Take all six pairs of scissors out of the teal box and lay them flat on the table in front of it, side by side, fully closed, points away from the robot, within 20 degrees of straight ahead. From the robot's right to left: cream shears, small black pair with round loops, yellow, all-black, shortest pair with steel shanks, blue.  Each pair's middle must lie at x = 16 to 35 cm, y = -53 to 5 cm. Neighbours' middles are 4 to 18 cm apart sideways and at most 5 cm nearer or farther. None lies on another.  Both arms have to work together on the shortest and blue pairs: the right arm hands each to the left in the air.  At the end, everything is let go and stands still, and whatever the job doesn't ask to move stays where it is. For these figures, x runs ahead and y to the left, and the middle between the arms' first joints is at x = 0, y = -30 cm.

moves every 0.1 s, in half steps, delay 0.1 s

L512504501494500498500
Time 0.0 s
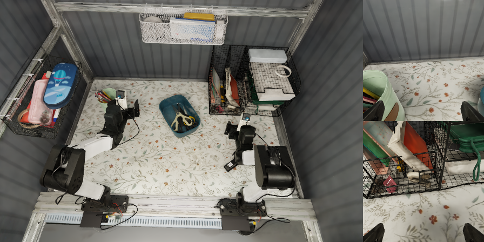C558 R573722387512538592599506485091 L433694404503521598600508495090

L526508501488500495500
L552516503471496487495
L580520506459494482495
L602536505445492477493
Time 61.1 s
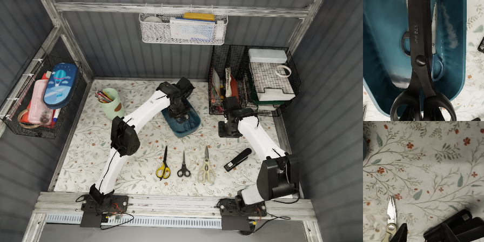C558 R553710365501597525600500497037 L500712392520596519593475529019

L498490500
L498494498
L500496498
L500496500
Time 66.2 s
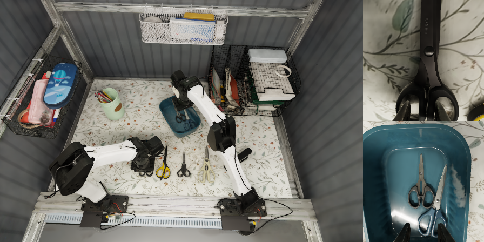C558 R500715406489596524590500544031 L455739331495600504600506496028

hold
hold
R500506500 L500494498
R498512500500500498500 L502490500
R494528498498500498500 L504472504
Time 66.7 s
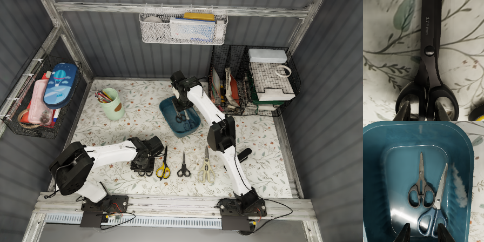C558 R500717406490597522590499544031 L455739331494600503600506496028

R488532503500502498500 L508456508
R488552501494502496500 L510430509
R490564502492502494500 L508410508
R494550506494502496500 L504426504
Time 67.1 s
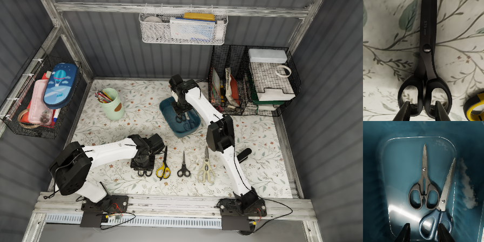C558 R499723404492598518589499545031 L455734332492600502600508496028

R496536508 L500426498
R496516510502504500500 L494434492
R497512512 L496430494
R496520510 L500434498
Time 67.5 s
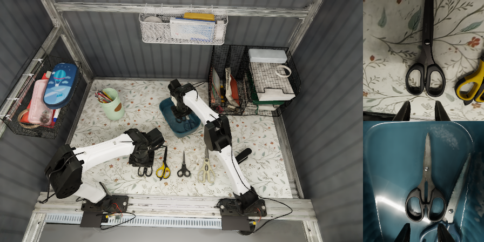C558 R499731404494599514589499545031 L455724332492600502600508496028

R498532508 L500444496
R498526508 L498460496
R497514512506504502500 L500472496
R493504516508504504500 L502478498504498494500
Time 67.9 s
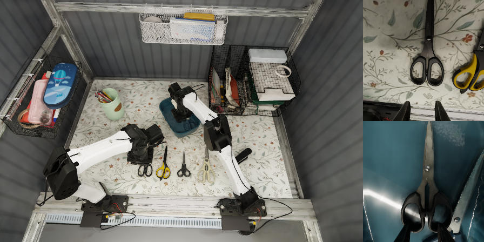C558 R499736403495599512589499545031 L455718332492600502600509496028

R497506512506504504500 L506480502504498494500
R498506510504502502500 L508480504506498492500
R498506510504502502500 L508482504506498492500
R496504510506502502500 L508482504506498492500
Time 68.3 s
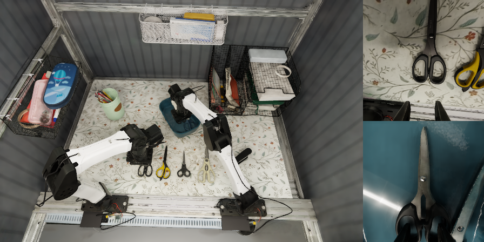C558 R499739404495599513589499545031 L454717331491600501600509496028

R498508508 L508484504504498494500
R500508506 L508490504
R500508508 L504498500
R500508508
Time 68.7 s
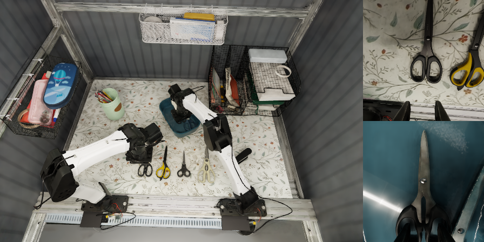C558 R499739404494599514589499545031 L455715332494600504600506497028

R500508508 L502502496
R500508506 L502502498
R500508508
R500508506
R500508506
R500508508
R500508508502502500494
R500508508502502500494
R500508506502502500488
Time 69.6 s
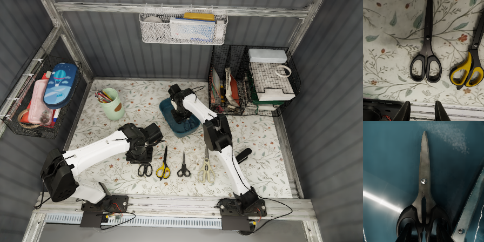C558 R499739404494599515589499545027 L455715332494600503600506497028

R502508506502502500488
R502508504502502500488
R504508504502504498490
R506508506502504498494
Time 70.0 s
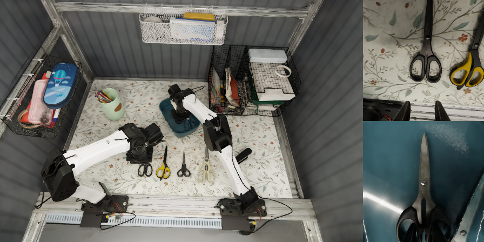C558 R498739404493599515589500545018 L456715332494600503600506497028

R506508506500504498494
R506500504502502498494
R506494502502502498504
R506474498
R506454492
R505424488
R503392486506502502500
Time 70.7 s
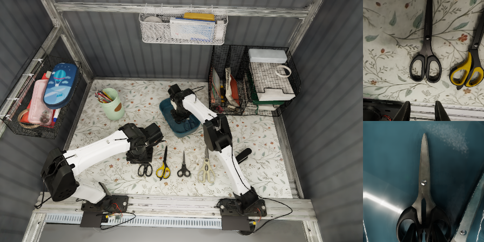C558 R498739404493599515590499544018 L456715332494600503600506497028

R501360488510502505500
R501344488514502507500
R502360492514502507500
R502372494514502509500
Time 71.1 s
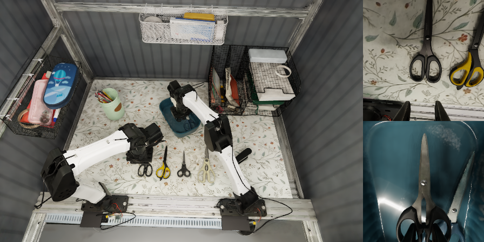C558 R498729403494599516590499544018 L456715332494600503600506497028

R504390490512502507500
R504412490508502506500
R502422492508500506500
R500428496508500506500
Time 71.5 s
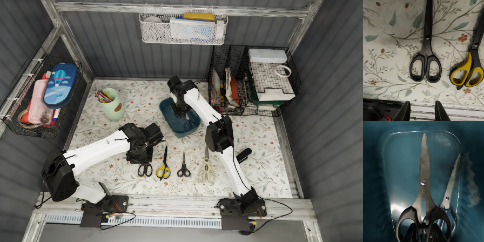C558 R498721402493598518590499544018 L456715332494600503600506497028

R500438496508500506500
R500442496508500506500
R500450494506500504500
R500452494506500504500
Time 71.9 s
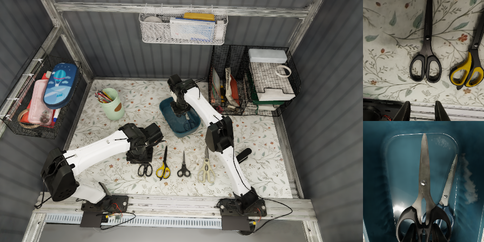C558 R499719402492598518590499544018 L456715332494600503600506497028

R498456498508500504500
R498468500506500504500
R500486502
R502504502
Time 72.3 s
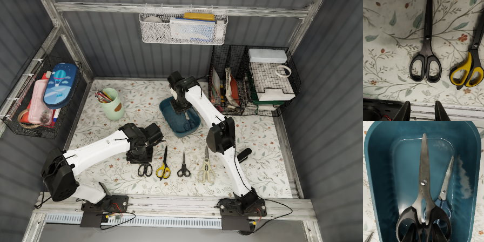C558 R498712401490597522590499544018 L456715332494600503600506497028

R502512502
R502512502
R502512502
R502512502
R500512502
R500512502
R500512502
R500510502
R502510502
R500510502
R500510502
R500510500
R500506500
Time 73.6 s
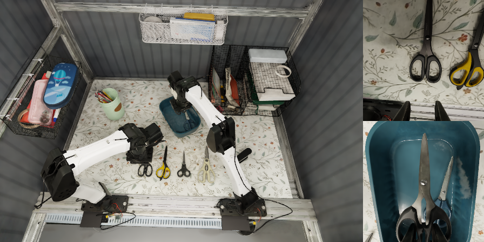C558 R498712402490597521590499544018 L456715332494600503600506497028

hold
hold
R498496494498502508500 L500496504502500494500
R493492488497504514500 L502492508501500486500
R485476473494506532500 L505480518503498472500
